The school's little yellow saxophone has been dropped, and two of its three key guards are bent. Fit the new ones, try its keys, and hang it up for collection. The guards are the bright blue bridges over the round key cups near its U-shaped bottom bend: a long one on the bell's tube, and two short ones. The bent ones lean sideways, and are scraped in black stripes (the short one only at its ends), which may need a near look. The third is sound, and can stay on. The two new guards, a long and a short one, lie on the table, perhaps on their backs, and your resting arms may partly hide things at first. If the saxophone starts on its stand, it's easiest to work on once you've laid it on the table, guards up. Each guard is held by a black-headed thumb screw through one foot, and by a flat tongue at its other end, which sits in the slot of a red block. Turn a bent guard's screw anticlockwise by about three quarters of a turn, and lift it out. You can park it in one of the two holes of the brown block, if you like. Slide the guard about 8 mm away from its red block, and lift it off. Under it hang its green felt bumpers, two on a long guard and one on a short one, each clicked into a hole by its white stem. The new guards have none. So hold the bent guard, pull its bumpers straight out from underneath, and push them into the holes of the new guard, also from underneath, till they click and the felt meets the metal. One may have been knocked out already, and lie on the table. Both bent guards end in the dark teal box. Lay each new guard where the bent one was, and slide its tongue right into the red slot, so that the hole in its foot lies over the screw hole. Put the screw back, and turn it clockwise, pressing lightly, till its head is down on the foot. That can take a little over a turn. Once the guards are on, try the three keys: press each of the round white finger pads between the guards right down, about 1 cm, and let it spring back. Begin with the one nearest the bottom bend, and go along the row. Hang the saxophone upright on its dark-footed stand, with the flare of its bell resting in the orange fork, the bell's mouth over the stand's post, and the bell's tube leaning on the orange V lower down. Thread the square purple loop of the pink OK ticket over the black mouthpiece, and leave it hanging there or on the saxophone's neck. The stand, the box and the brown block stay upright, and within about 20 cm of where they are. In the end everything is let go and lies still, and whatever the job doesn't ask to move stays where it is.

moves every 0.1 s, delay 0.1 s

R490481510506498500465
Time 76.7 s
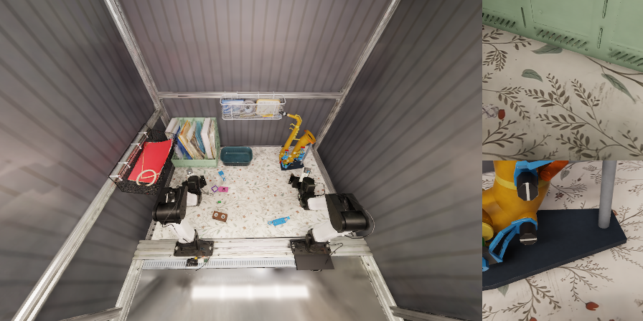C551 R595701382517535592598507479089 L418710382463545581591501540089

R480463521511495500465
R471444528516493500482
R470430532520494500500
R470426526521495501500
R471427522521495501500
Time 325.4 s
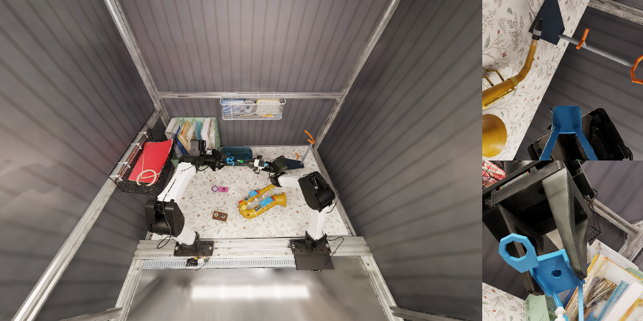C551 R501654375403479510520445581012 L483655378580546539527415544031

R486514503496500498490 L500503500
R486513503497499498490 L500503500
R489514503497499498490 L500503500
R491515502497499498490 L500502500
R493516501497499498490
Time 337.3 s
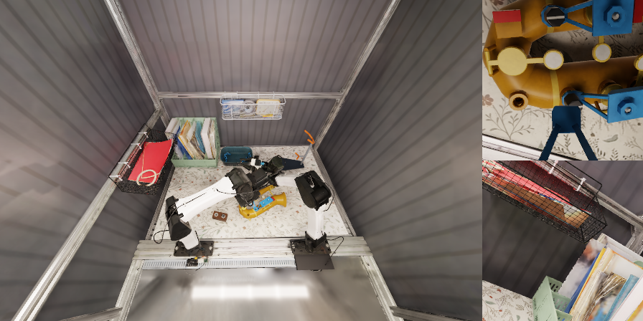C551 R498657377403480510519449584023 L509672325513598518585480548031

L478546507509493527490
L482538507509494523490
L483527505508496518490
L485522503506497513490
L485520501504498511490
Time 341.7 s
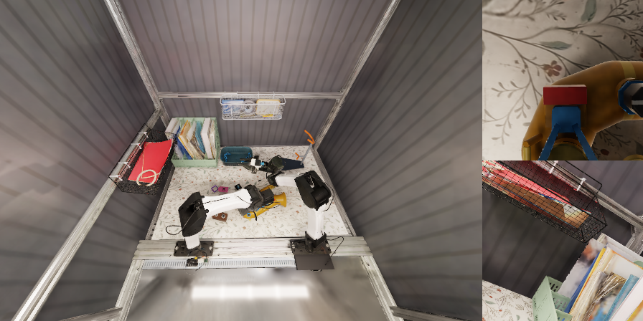C551 R498657377403480510519449584023 L503697328481593531586501551031

L500500498
L500500498
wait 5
L499501498
L500502498
L500504498499499501490
L499505498
L498505500500499502490
L497506501500499503490
L495506503501498503490
L494505506502498504490
L493505507503498504490
L493506506502498504490
L493506506502498504490
L493506506502498504490
L493506506502498504490
L493506506502498504490
L494505505502498504490
L494505504502498504490
L494505504502498504490
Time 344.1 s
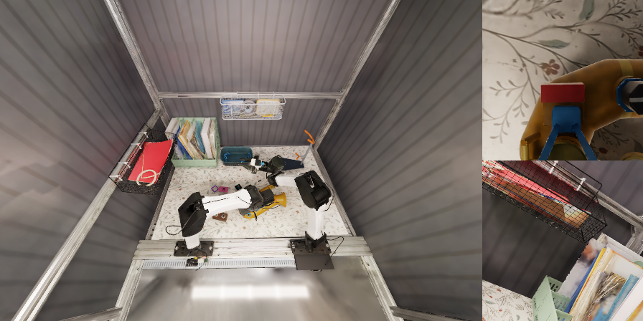C551 R498657377403480510519449584023 L503697328481593531586500551031

L495505504501499504490
L496505502500499503490
L497504501
L497504501
L497504501
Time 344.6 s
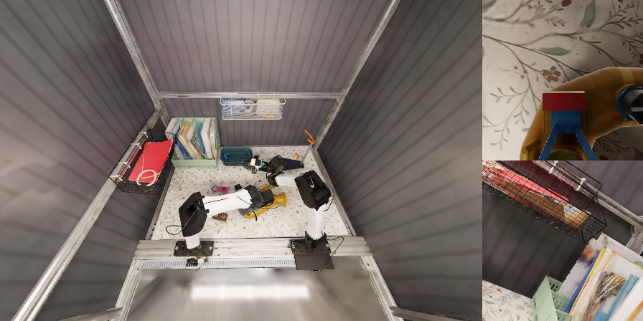C551 R498657377403480510519449584023 L503697329480592533586500552031

L498504499
L499505498498500501490
L499505497497501501490
L500505496496501500490
L499505497497501501490
L497505499
L496504502499501502490
L494504504500501503490
L494504504
L496504502
L497503501
L497503501
L497503501
L497503501
L497503501
L497503501
L497503501
L499502500499500501515
L501501499500500500515
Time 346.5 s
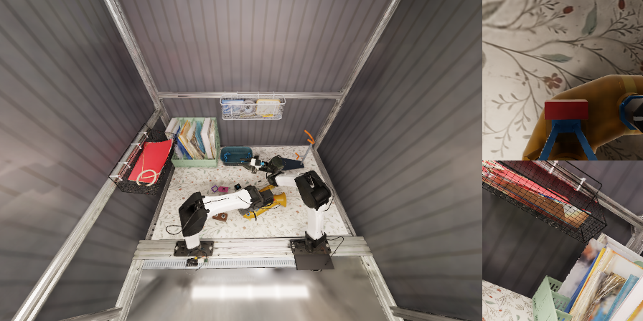C551 R498657377403480510519449584023 L502697329479592534586500552031

L501501499500500500514
L503497500
L504493501
L504492502
L503487502
L503482502
L504476501
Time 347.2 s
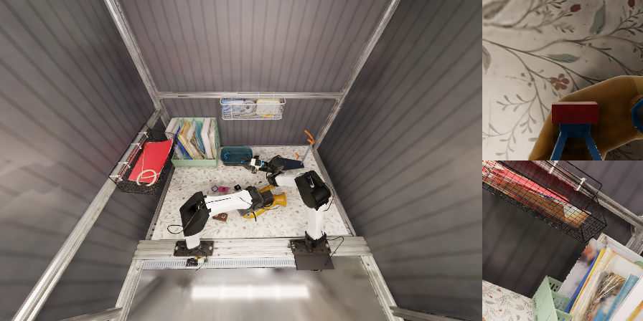C551 R498657377403480510519449584023 L501699329477591533585503552045

L504470501
L495467502499498497500
L484465502496496496500
L470476498492494494500
L462483495489492490500
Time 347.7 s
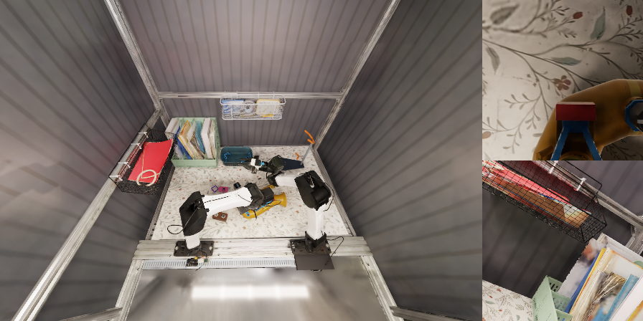C551 R498657377403480510519449584023 L500694330476592531584504554045

L465490492490494490500
L468498487489495489500
L472503485488495487500
L479503487490496487500
L483501488492496485500
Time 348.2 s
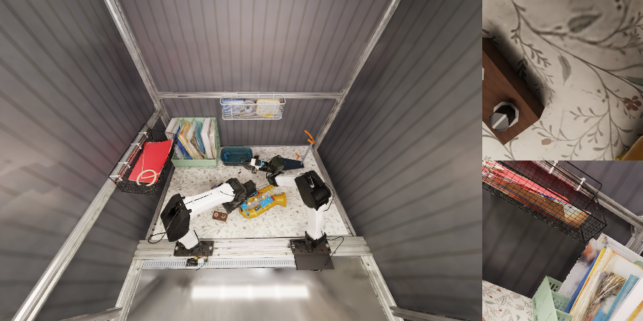C551 R498657377403480510519449584023 L482696327479597513576507565045

L489501489494497485500
L490502488495497485500
L494499492497498487500
L499499495498499488500
L502500497500500489500
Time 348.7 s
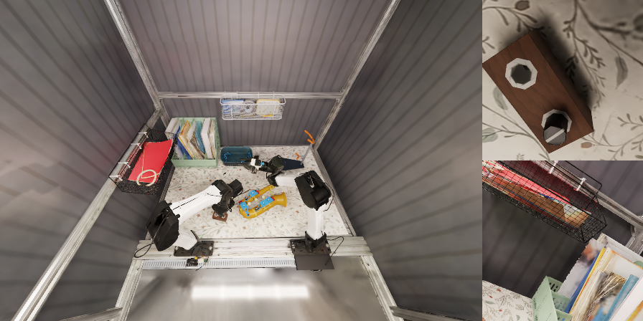C551 R498657377403480510519449584023 L474700322489599502571506571045

L503500498500500491500
L504499499501501491500
L505497500502501492500
L503498500502501492500
L503497500502500492500
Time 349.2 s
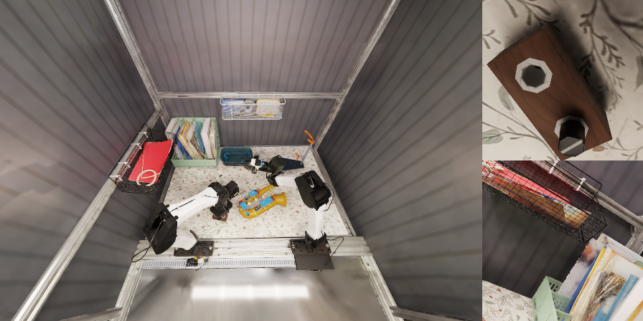C551 R498657377403480510519449584023 L472704320493600498569506572045

L503496502502500492500
L505494503503501493500
L507492504503502494500
L507491504503502494500
L506491503503502495500
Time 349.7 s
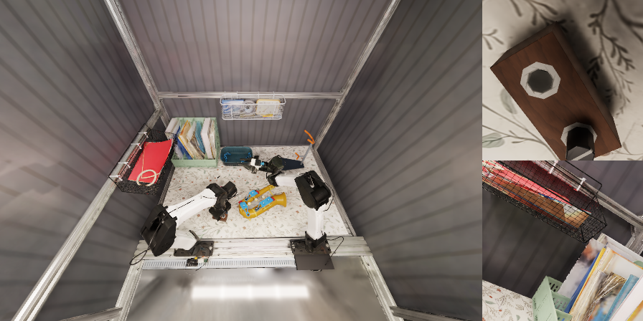C551 R498657377403480510519449584023 L471705319496600497568505573045

L506491503503502495500
L506490503503502495500
L505491503503501496500
L504494503502501497500
L503496503
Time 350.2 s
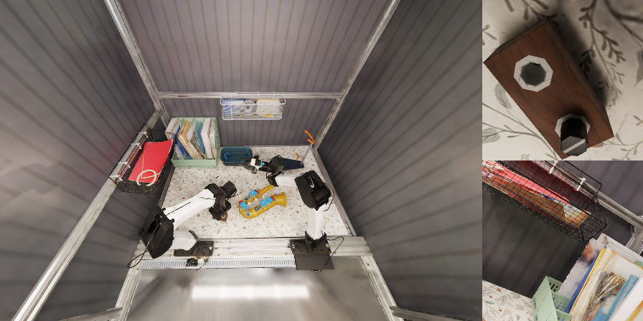C551 R498657377403480510519449584023 L472704319499600499569501572045

L503497503
L502497503
L502498503
hold
hold
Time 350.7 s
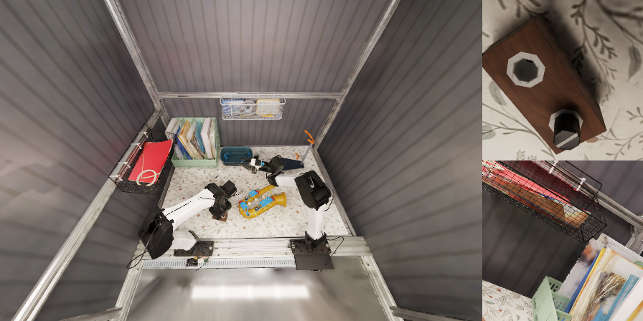C551 R498657377403480510519449584023 L473703320500600500570500571045

hold
hold
L500509500500504500485
L500516500500508500485
L499517500500508501491
L497521497498507502500
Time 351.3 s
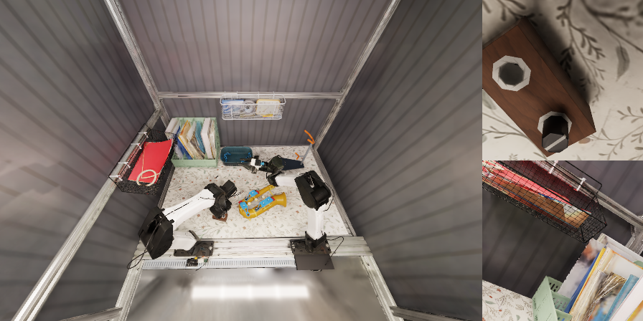C551 R498657377403480510519449584023 L474704321502600502572497569031

L497521497498506502500
L496521496498505502500
L496518496498504502500
L497516496498502502500
L497517496498501502500
